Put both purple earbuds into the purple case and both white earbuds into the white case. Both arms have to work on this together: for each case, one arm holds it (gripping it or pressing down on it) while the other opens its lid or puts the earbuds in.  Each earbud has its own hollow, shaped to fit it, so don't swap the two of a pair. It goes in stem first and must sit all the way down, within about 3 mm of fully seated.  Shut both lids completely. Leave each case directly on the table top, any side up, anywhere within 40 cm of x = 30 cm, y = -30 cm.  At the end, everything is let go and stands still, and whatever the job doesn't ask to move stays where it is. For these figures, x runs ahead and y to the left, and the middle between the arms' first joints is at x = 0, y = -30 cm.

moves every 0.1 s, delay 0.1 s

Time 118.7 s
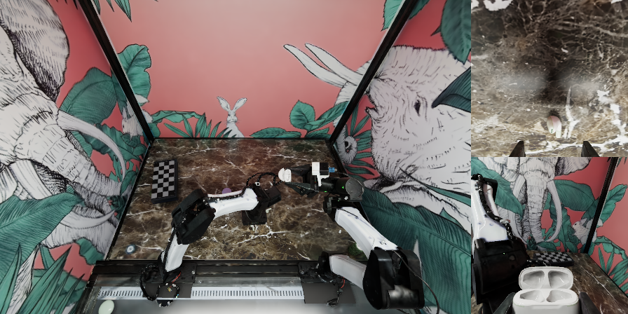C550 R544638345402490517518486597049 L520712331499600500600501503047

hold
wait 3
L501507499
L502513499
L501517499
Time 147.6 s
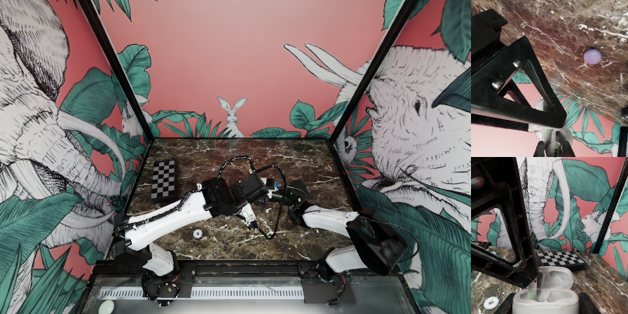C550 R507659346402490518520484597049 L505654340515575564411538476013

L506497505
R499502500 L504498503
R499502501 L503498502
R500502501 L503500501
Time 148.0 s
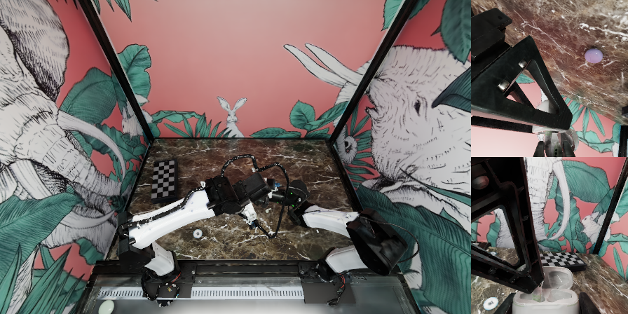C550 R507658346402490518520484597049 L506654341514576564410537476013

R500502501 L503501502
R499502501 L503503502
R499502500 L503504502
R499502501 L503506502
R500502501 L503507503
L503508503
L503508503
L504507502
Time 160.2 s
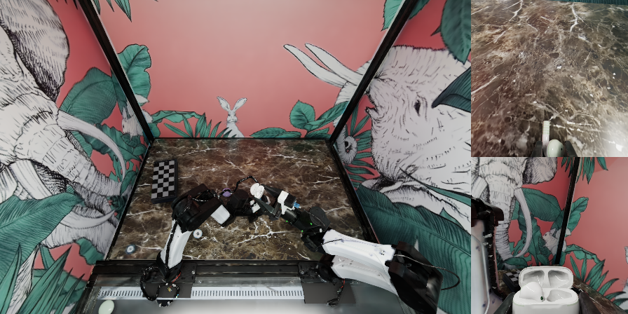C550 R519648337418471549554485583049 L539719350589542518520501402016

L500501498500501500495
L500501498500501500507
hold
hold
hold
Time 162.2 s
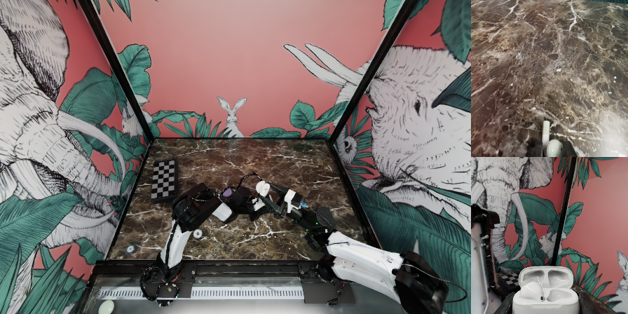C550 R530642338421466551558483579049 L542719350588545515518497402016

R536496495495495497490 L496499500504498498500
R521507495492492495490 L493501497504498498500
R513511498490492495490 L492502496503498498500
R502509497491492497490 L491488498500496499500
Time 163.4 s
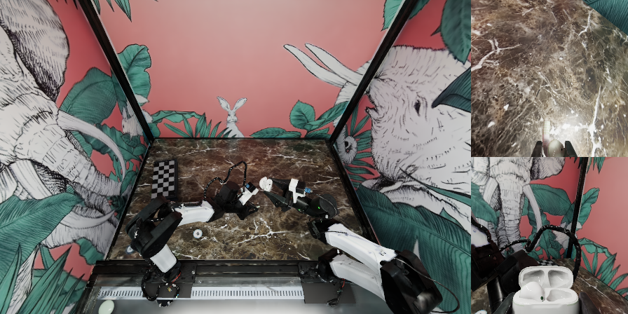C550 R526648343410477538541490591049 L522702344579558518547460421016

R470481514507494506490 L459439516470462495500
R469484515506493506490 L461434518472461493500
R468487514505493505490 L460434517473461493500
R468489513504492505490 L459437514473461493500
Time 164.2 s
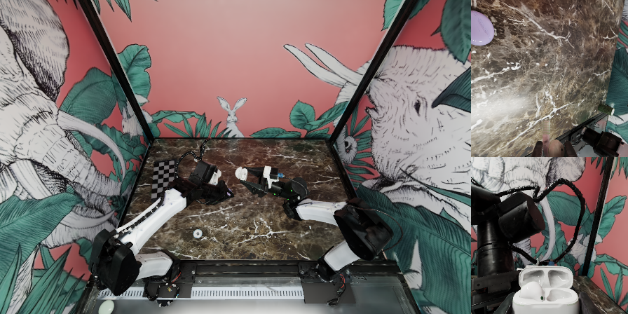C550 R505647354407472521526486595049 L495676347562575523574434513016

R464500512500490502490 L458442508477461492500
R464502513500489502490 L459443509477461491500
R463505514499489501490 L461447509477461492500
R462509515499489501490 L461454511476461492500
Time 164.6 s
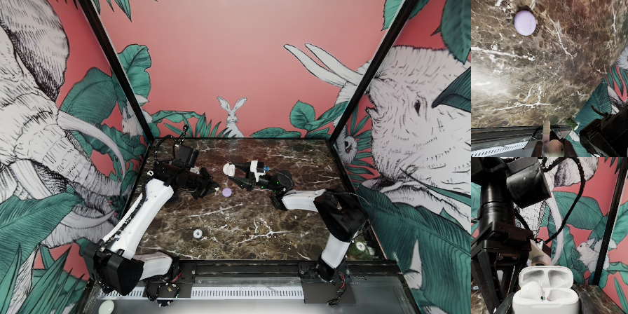C550 R493649359405470512517485597049 L481662349556579524557442558016

R461511515499488500490 L461457512476461492500
R458516516499488500490 L461461516477460492500
R457522518498487499490 L462464519478460493500
R455535521498487499490 L470478531480464493500
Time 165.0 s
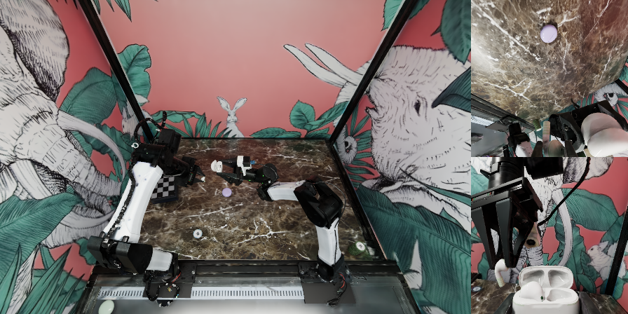C550 R481652366405469501507484598049 L468652353551583521524463590016

R453546523497486499490 L475490542483467494500
R460553521497488498490 L488508551490477496500
R467554517496490498490 L497518556498485498500
R477541510497492498490 L502519551505491499500
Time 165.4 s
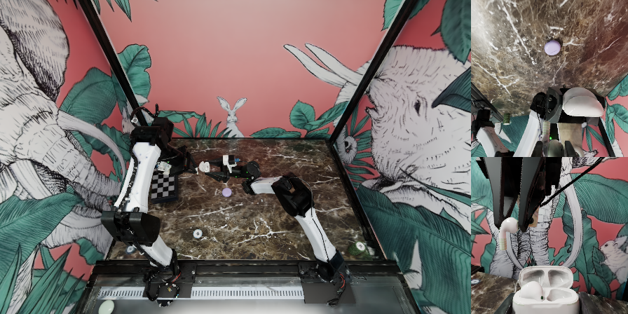C550 R466670375405470489494485599049 L462656365549586511494490599016

R483528507498494500490 L502515550511494500500
R489515502499495500490 L501510540512495500500
R493507500499497500490 L500507532513497501500
R496504498498498499490 L499500526512498501500
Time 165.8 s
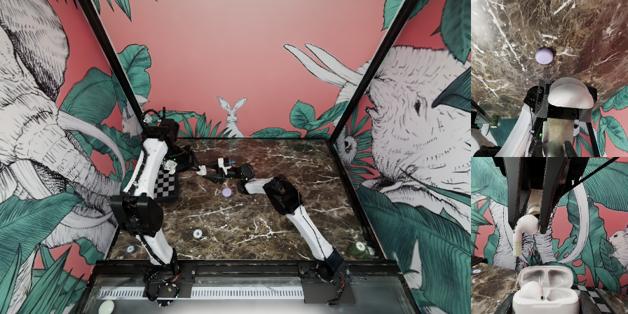C550 R463676377406470485490484598049 L463663372549586512490492599016

R496504498 L499494523513498501500
R496504499497499499490 L499489521513498501500
R496504499 L498489519512498501500
R496504499 L498488518511498501500
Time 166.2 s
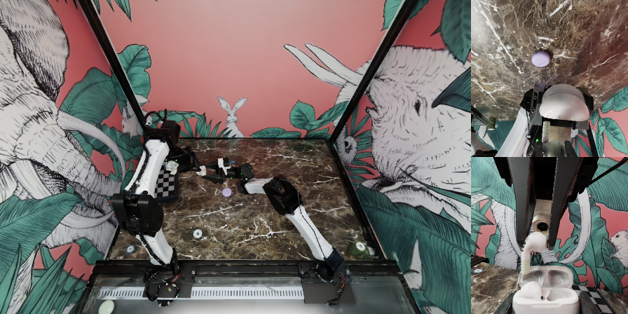C550 R462676377406470484489484598049 L463665373550586513490491599016

R497504500 L498487517511498501500
R498504502 L498488516511499501500
R499504503 L498488513509499501500
R500503503 L498489509508499502500
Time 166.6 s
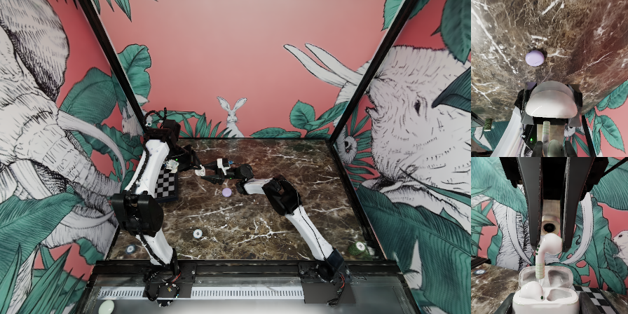C550 R462676376406470484488485598049 L463665376550585517489486598016

R500502502 L498490505506499501500
L499493502504500501500
L499495500
hold
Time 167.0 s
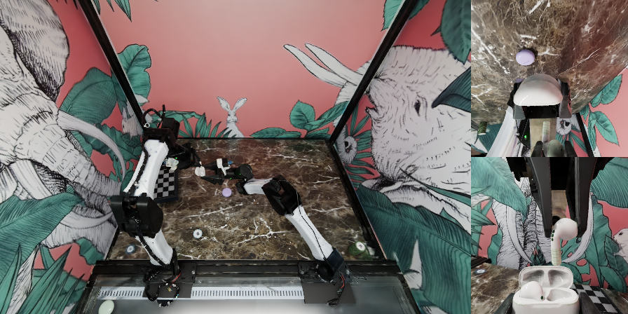C550 R461677377406471484488486598049 L463663378549585522488481597016

hold
L500502498
L500502498
L500502498
L500502498
L500502498
L500502498
L500502498
L500502498
L500502498
L500502499
hold
L497507501497500500500
L493512503496500500500
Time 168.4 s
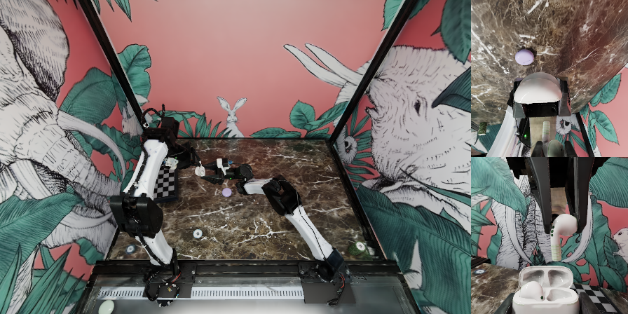C550 R461677377406471484488486598049 L462662378548585522489481597016

L495517504496501500500
L498522506496501500500
L500523506496501500500
L501521508
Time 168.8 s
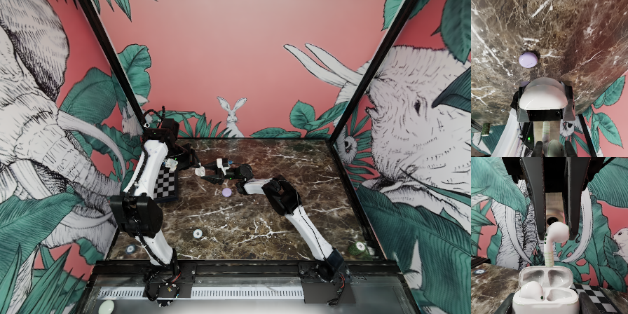C550 R461677377406471484488486598049 L462664377548585520490483598016

L501517510
L501515510
L501513510
L501511509
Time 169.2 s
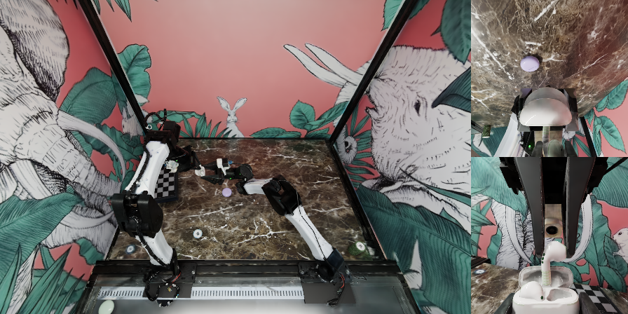C550 R461677377406471484488486598049 L462667377548586519490484598016

L501510508
L501510507
L501510507
L501508506
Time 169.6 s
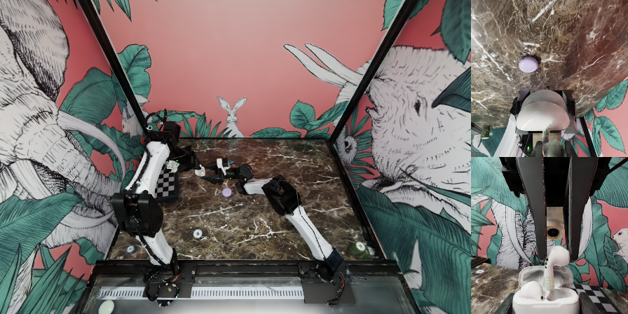C550 R461677377406471484488486598049 L462669378548586519490484598016

L501505504
L501501502
L500499500
hold
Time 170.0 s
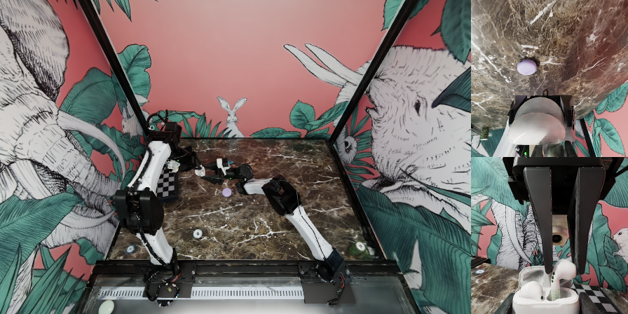C550 R461677377406471484488486598049 L462670379548586518490484598016

hold
L502500499501500499500
L503500499501501499500
L504499498
L505497497
L504497498
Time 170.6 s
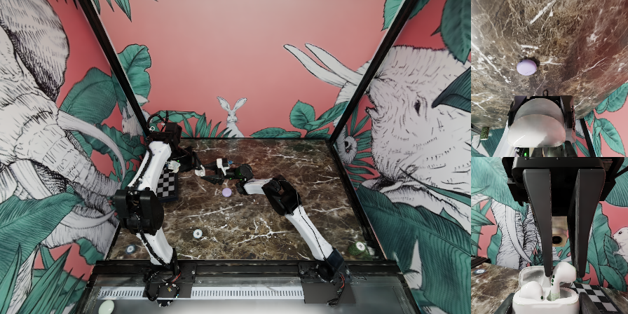C550 R461677377406471485488487598049 L462671380549585518491484598016

L503497498
L502498498
L501500498
R501498499 L501501499
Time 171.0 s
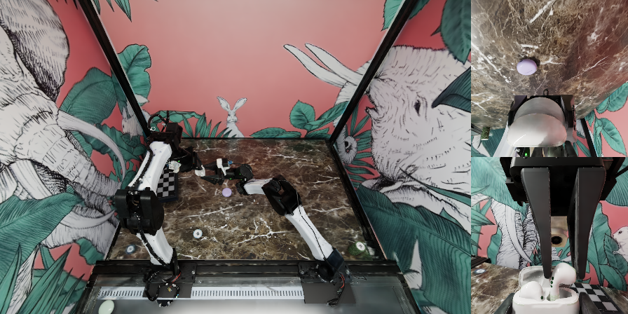C550 R461678377405471485488487598049 L463672380549585518491484598016

R501497499 L501501499
R501495499 L500501500
R500494499 L499502500
R501494499
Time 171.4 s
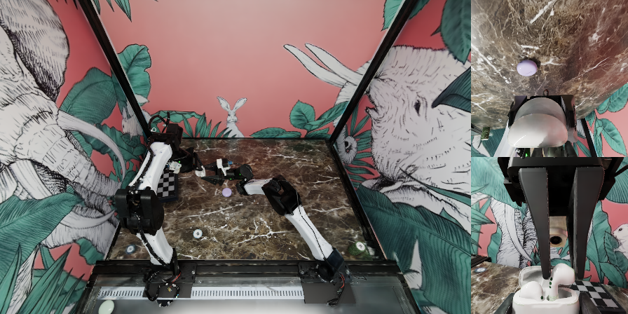C550 R462679377405472485488488599049 L463673380550585518491485598016

R500493498
R500493498502500502490 L498499499
R500493498502499502490 L498499499
R500493498502500502490 L498499499
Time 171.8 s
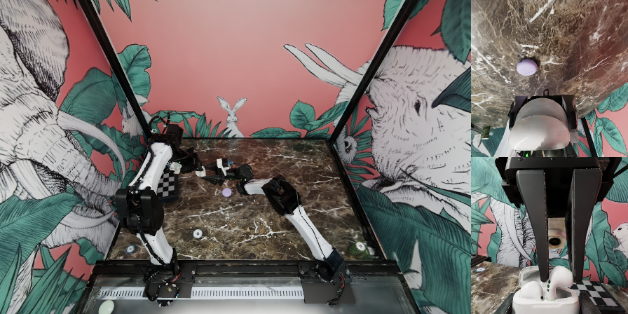C550 R462679377405472485488489599049 L464673380550585518491484598016

R500494498 L498499500
R500494499 L498499500
R500495499 L498499500
R500495499
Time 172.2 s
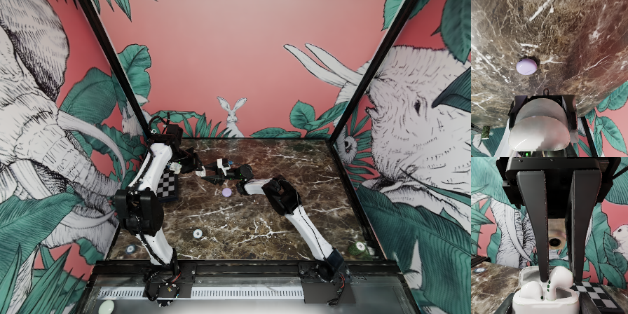C550 R462678377405471485488488599049 L464673379550584518491484598016

R499496499
R499496499
R499496499
R499497499
R499497500
R499497500
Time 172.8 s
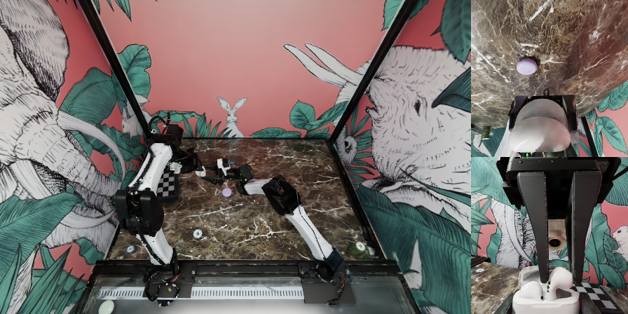C550 R462678377405471485488487598049 L464673379550585518492484598016

R499497500
R500498500
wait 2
L501502500501497500500
L502504499502494500500
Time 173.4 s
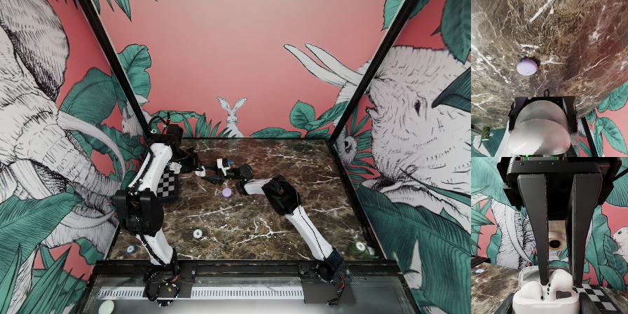C550 R462677377406471485488487598049 L464673379549585519491484598016

L502504499502494500514
L500503500502496500506
R501500502 L501503501
R502501504 L501502500500499499495
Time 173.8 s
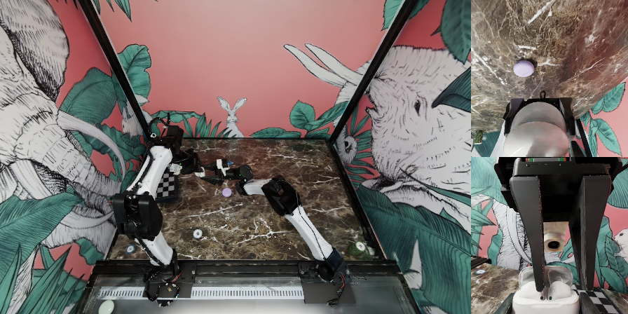C550 R461677376406470484488486598049 L464673379547585523487481597025

R502501504 L499490498502500499500
R501501503 L497478496504502499500
L486474497515508501500
R500502501 L477472498526515502500
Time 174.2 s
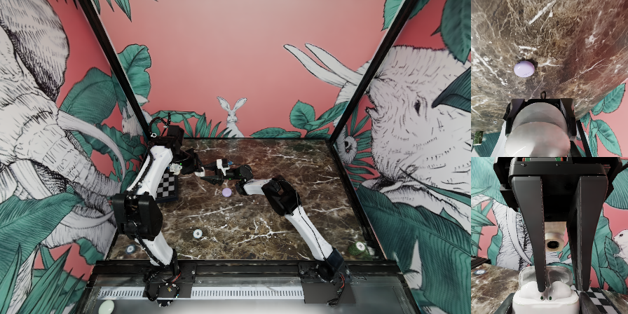C550 R461676376406470484488485598049 L463672379546586523488480597022

R499504501 L473478497535520505495
R499504501 L474486498539524507495
R499504501 L484493500542527510494
R499504501 L490494502544529511494
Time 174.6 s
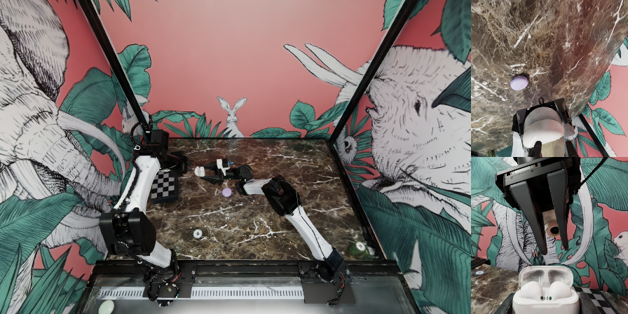C550 R461676376406469484488485598049 L452668375543581539503455589017

R499504501 L497495502544528513494
R500504501 L501492502543526513495
R500503500 L506495505539522512495
R500502500 L509498508535519511495
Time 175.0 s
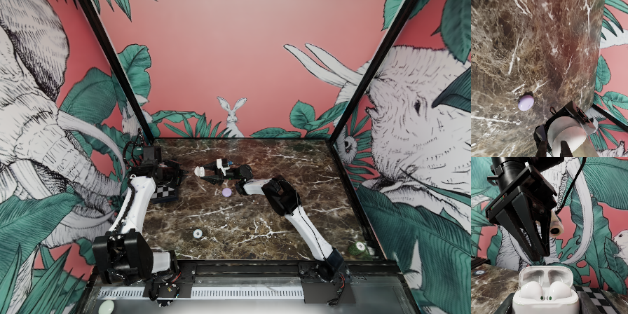C550 R461677376406470484488486598049 L449674371542571556530431565007

R500502500 L511500512527515507495
L514500515520511503500
L512493515516509501500
L511489512513507500500
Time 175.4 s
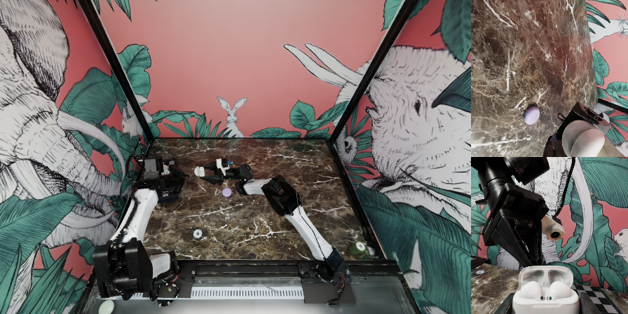C550 R461677376406470484488486598049 L449678372542566563539425553000

L507489509510506499500
L507491506508505499500
L507493504507505498500
L507493504506505498500
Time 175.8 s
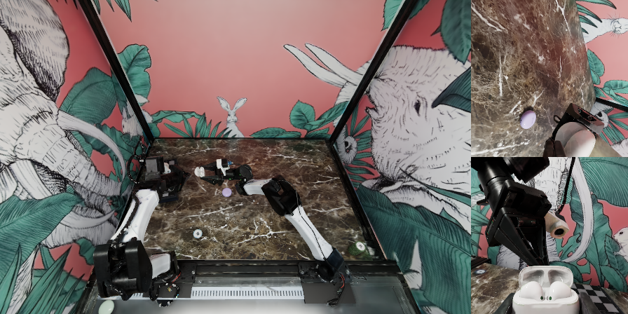C550 R461677376406471484488487598049 L450677373542563565541423549000

L507494503505505498500
L506493502504504498500
L505496501503503498500
L503498500
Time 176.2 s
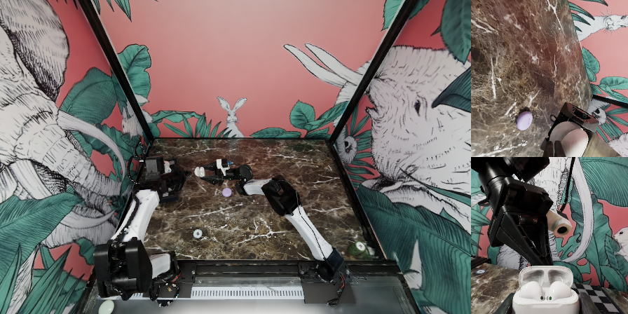C550 R461677376406471484488487598049 L451676374545560567541420544000

L502500499
hold
hold
hold
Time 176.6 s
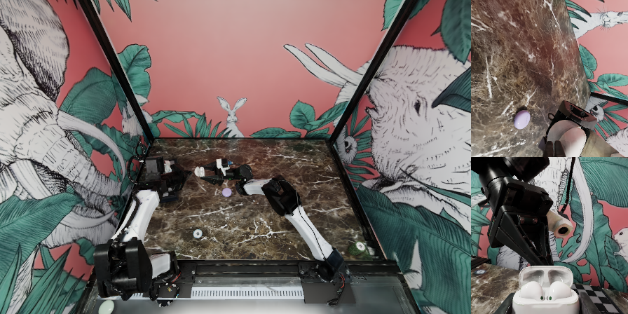C550 R461677376406470484488487598049 L452675374546559566541419543000

L503507500498501500500
L507514501498502499500
L511515502
L512514503
L511507504
L508502505
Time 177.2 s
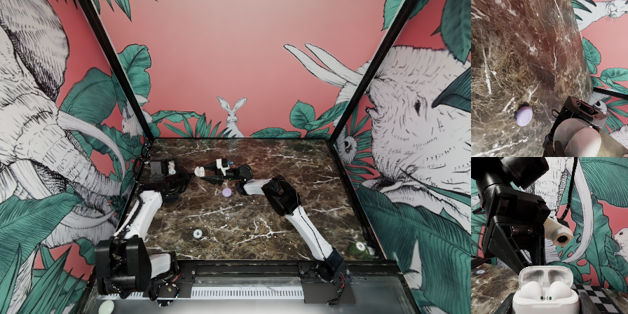C550 R461677376406470484488487598049 L456679374550559564542419542000

L504498505498496501500
L501495504498496501500
R500502499 L500492504499496500500
R500502499 L499488504499496500500
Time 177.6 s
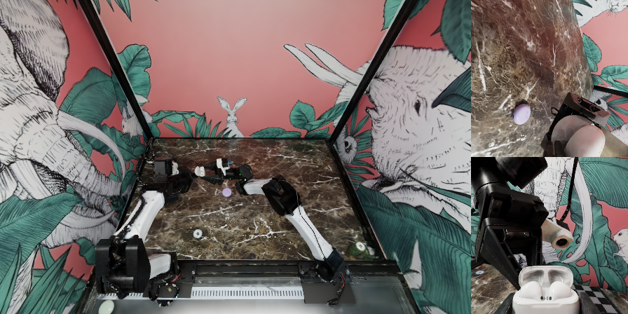C550 R461677376406470485488486598049 L459679374550560563543420542000

R500502499 L500485504500497500500
R500502499 L501483504500497500500
R499502499 L502482505501497500500
R499503499 L503482505502497500500
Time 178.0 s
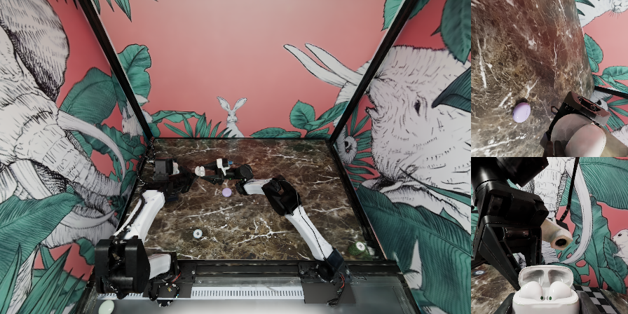C550 R461676377406470485489486598049 L459678373549561562542421544000

R499503500 L503483505502497500500
R500503500 L502484505502497500500
R500502500 L500485505502497500500
R499502500 L500485505503498500500
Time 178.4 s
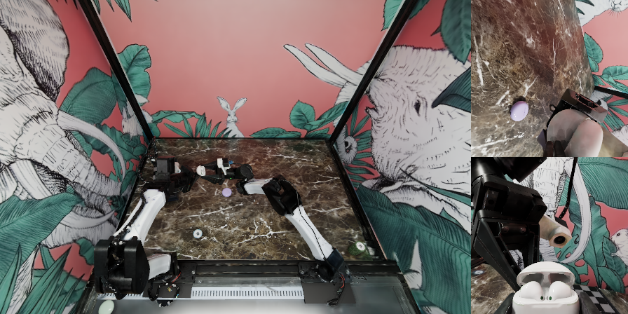C550 R462676377406470485489486598049 L461678373549561562542421545000

R499502499 L499486505503498500500
R499502499 L499486505503498500500
R499502500 L499486505503498500500
R499502500 L499486505503498500500
